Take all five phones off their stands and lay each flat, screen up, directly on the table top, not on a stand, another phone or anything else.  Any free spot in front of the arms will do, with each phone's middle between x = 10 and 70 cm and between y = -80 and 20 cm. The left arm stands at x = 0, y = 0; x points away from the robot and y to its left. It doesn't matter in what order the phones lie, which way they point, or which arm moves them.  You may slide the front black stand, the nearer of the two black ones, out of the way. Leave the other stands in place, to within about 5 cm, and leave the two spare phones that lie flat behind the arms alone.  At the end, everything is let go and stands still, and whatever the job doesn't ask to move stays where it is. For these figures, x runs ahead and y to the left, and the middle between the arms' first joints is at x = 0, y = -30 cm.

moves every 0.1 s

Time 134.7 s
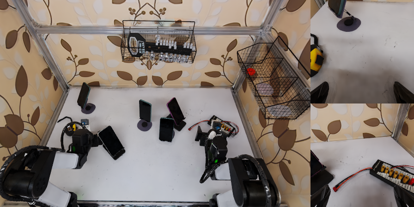C551 R563697370506524597600505493093 L412712372484554582599505516094

L494492506501505500500
L487483511501510499500
L480472522502517499500
L481459532505524499500
L487455540506530499500
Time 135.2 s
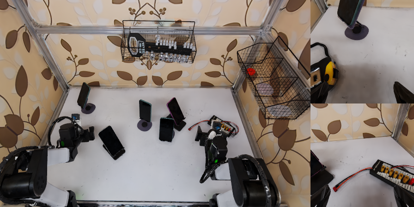C551 R563697370506524597600505493093 L400705378491554584600503509094

L492459540505533499500
L497470540503535498500
L500479539501536498500
L501482539501536497500
L501480539502536497500
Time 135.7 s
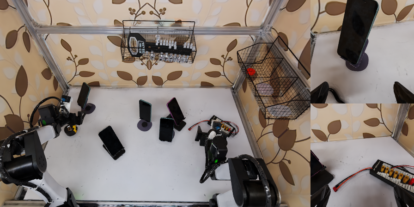C551 R563697370506524597600505493093 L391693397520550584597501476094

L499478539503535497500
L498478537503534496500
L499481533502533496500
L499483529501532495500
L503488519500526495500
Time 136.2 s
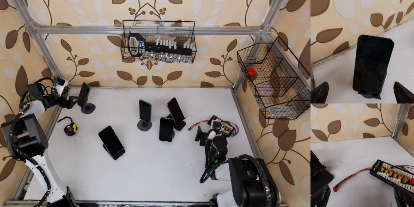C551 R563697370506524597600505493093 L383684418547545576584504445094

L506492510498520494500
L511498496496514494500
L511499492497510494500
L510500490498507495500
L508499493499505495500
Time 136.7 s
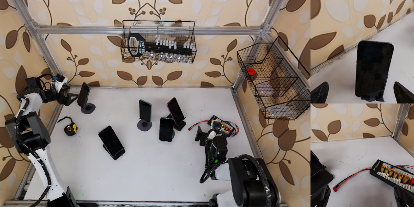C551 R563697370506524597600505493093 L384683420556546569577500436094

L506498495500504496500
L505497496501504496500
L504497498501503497500
L502498499501502498500
hold
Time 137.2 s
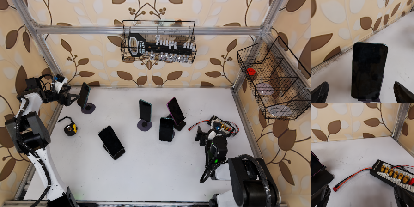C551 R563697370506524597600505493093 L385683419560544567575498434094

hold
hold
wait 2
L511503503502502502500
L520505506504503503500
L526506507506503504500
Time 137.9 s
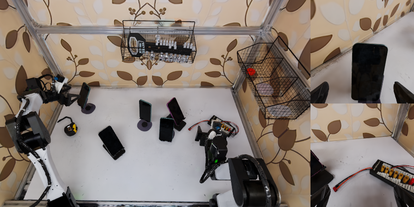C551 R563697370506524597600505493093 L387684419561543567574500433094

L523506505505503504500
L519500508504501504500
L511493511505499504500
L509494511504498504500
L506497510502497503500
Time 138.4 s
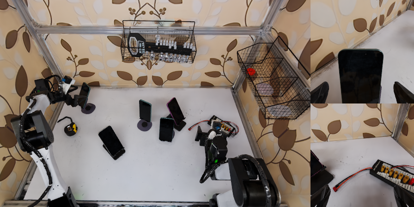C551 R563697370506524597600505493093 L393686421564541565571503430094

L507501509501497503500
L508503509501497503500
L507505510500497503500
L507507509500497503500
L505508507499497503500
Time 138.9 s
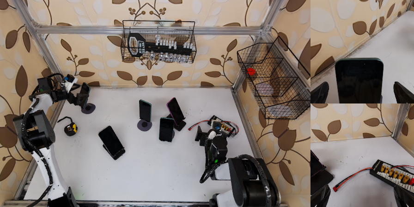C551 R563697370506524597600505493093 L396685424564540566571504429094

L502508506499497503500
L500508505499497503500
L499508505499497502500
L499507505499497502500
L499506505499497503500
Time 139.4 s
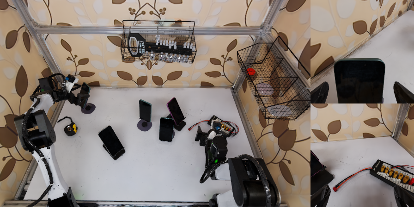C551 R563697370506524597600505493093 L396686424563541566571504430094

L500505504499497502500
L501503502
L501503501
L500503499
L500502498
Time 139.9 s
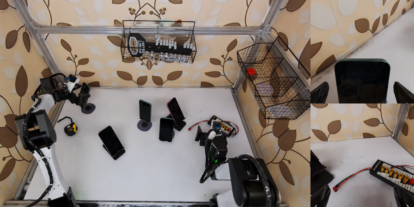C551 R563697370506524597600505493093 L396688425561542567572505431094

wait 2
L500497499
L500497500
L500497500
L500497500
L500497500
L500497500
L500497500
L500497500
L500497500
L500497500
L500497500
L500497500
L500497500
L500498500501500500464
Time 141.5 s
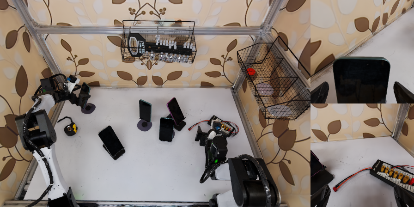C551 R563697370506524597600505493093 L396688425561542567573505431086

L500498500501500500464
L500498500501500500480
L500498500501500500488
L500498500501500500488
L500498500500500500488
L506486504
L511475508
L512460505498500503490
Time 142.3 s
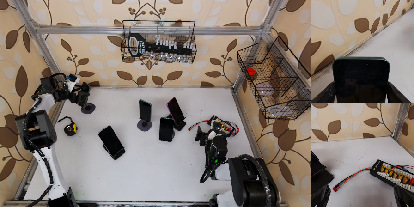C551 R563697370506524597600505493093 L398686426561543567573504432070

L512449502496501506490
L513467483490501511490
L513494465484501515490
L516524449477501517490
L517530443476501519490
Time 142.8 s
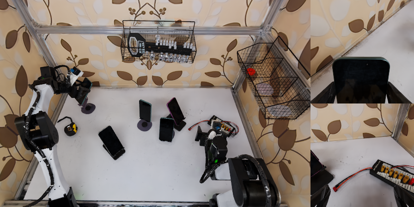C551 R563697370506524597600505493093 L403678419555558559571504430070

L518525444478502521490
L517520447481503522490
L516521452483503523490
L516527454482503523490
L515535457481502523490
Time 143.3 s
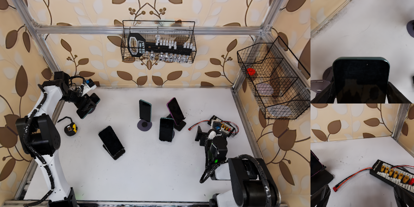C551 R563697370506524597600505493093 L413688402541582540567503426070

L515539460481502523490
L514544464481501523490
L514546467481500523490
L509550473484499520490
L505558478485499517490
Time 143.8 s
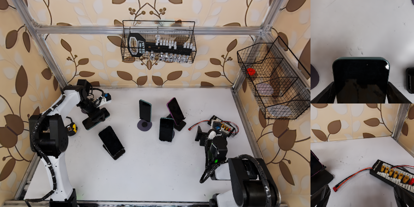C551 R563697370506524597600505493093 L423703390521596520562503421070

L497556485488498512490
L493550492492497509490
L491533495495497506490
L492519496497498505490
L494511498497499504490
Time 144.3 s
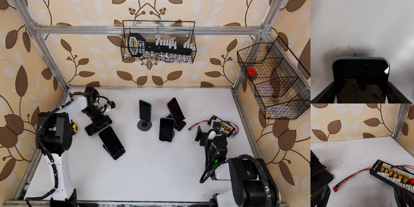C551 R563697370506524597600505493093 L423715389515598516562503422070

L494511495496499503490
L494512493495499503490
L495512493495499503490
L496511493495499503490
L497509493496500502490
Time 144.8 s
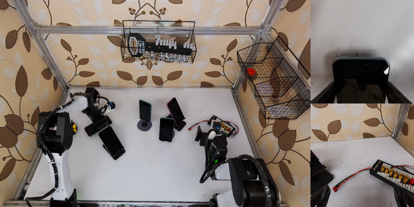C551 R563697370506524597600505493093 L422717389513598515563503422070

L498505494497500501490
L499501495
L500500496
L500500497
hold
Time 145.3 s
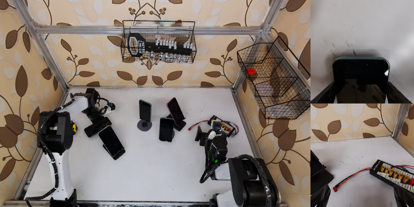C551 R563697370506524597600505493093 L422718387512598512563502422070

hold
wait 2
L500502500
L500505500
L500506501
L500507504
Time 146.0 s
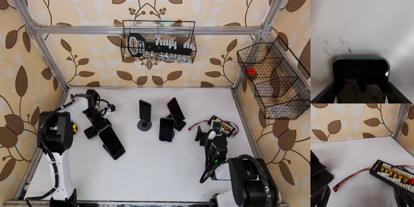C551 R563697370506524597600505493093 L422719386512599511563501422070

L500508506
L501509506
L500511505
L500514503
L500500500
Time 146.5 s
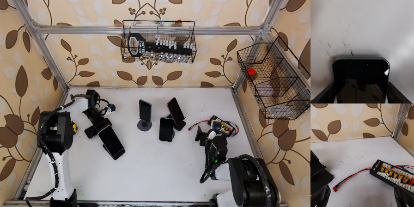C551 R563697370506524597600505493093 L422719387513598513563502422070

L500500500
hold
hold
L500500500500500500524
L500500500500500500524
L500499500500500500518
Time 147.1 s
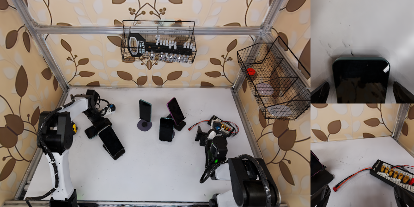C551 R563697370506524597600505493093 L422719387513598513563502422092

L500498500
L500483500
L500468500
L502445502505497496500
L504426505512495493500
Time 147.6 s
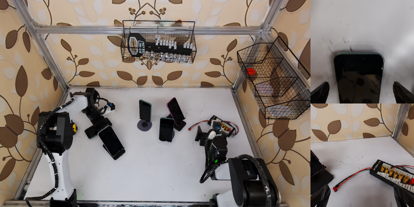C551 R563697370506524597600505493093 L422714386513599511563501423092

L508413504517493488500
L511408505521491484500
L519416504522490482500
L526427503521490481500
L537443501520490480500
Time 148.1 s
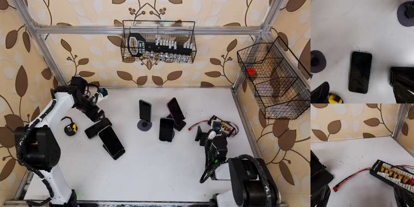C551 R563697370506524597600505493093 L425685385523591535573508432092

L545451503521490480500
L558459503523491480500
L565460506526490479500
L570464508528489479500
L572466511530487479500
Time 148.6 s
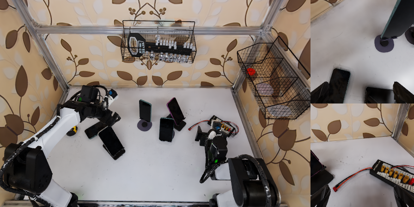C551 R563697370506524597600505493093 L448680379534578553580505440092

L570469514531485479500
L568468516532484478500
L560470518533483477500
L554470519533482476500
L539474521529484478500
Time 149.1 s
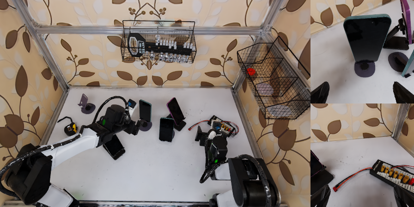C551 R563697370506524597600505493093 L474685376538557573587506451092

L526479522524487481500
L513476520518490485500
L506471518515493488500
L505468514513495490500
L505472511511497492500
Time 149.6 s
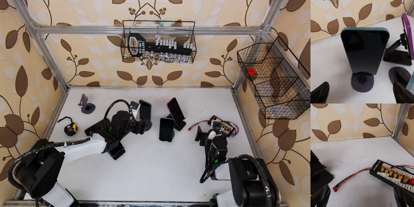C551 R563697370506524597600505493093 L477685379535545582591503459092

L505477508509498493500
L505480507508499494500
L505482506507499495500
L505486504505500496500
L504491503504500497500
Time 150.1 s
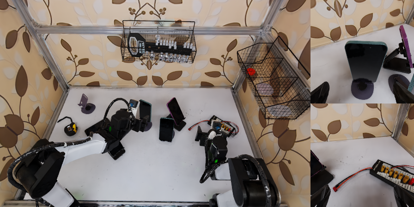C551 R563697370506524597600505493093 L478681381536538585592502461092

L502494502
L501497501
hold
L500502500
L500503500
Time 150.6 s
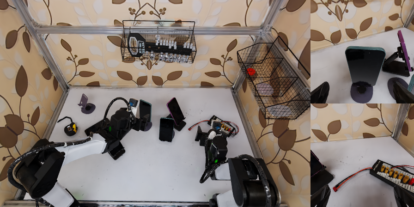C551 R563697370506524597600505493093 L479679381536536586592501461092

L500502499
hold
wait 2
L506503508500504499500
L510504515501507498500
L512503517502508498500
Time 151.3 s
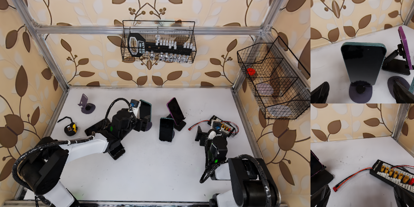C551 R563697370506524597600505493093 L480683383538538584591501459092

L512496519503507497500
L512488518505505497500
L513485517506504497500
L510487515505503497500
L508490513504503498500
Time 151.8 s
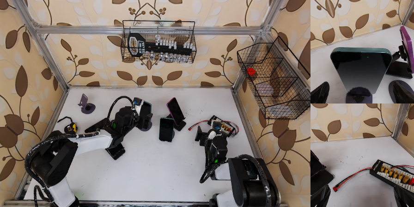C551 R563697370506524597600505493093 L483685387541537583590500456092

L507491513503503498500
L507490513504502498500
L507490513504502499500
L505490511503502499500
L504489508503502499500
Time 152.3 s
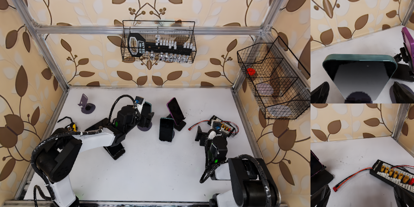C551 R563697370506524597600505493093 L485686390542536583590499456092

L502489506503502499500
L502490505503502499500
L502490506503502499500
L502490506503502499500
L501491505503501499500
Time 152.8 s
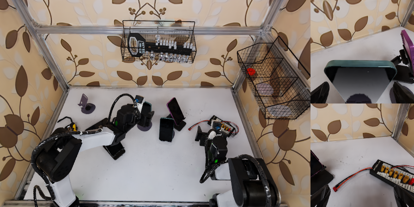C551 R563697370506524597600505493093 L485684391542535583589500455092

L501494503
L501497501
hold
hold
hold
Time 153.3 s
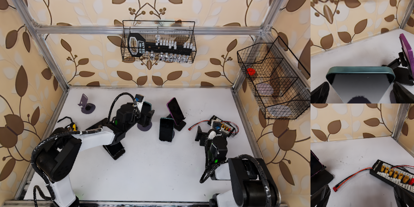C551 R563697370506524597600505493093 L485683392543534584589500454092

hold
hold
L500501500499500500465
L500500500499500500465
L500501500499500500480
L500501500499500500488
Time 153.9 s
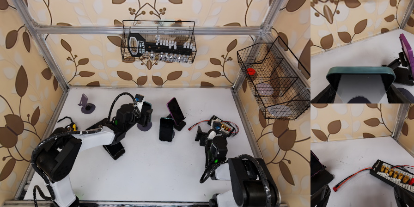C551 R563697370506524597600505493093 L485683392543534584589500454071

L500501500499500500488
L500501500499500500488
L499487499
L499474499
L494461490497500501490
L489448481495499502490
